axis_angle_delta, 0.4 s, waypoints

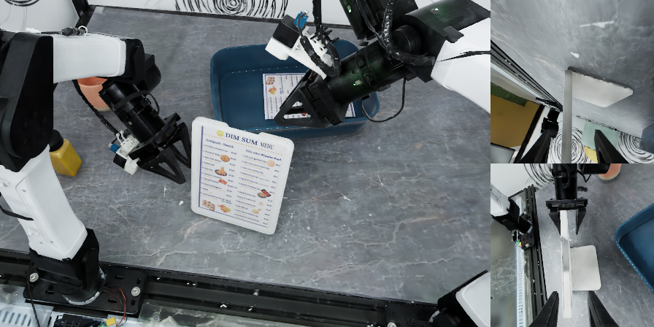R 237 -4 248, -7 73 -68, 91 -23 -33, 31. L 211 169 90, -36 -61 -71, 93 -18 -33, 43. Camera -141 9 708, 52 7 -85, 13 -99 0

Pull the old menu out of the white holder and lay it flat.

right position: 0.0 0.0 0.0; gripper: 3.0
left position: -1.1 -2.4 -0.3; rotation: -0.44 -0.33 0.84 1.1; gripper: 4.2
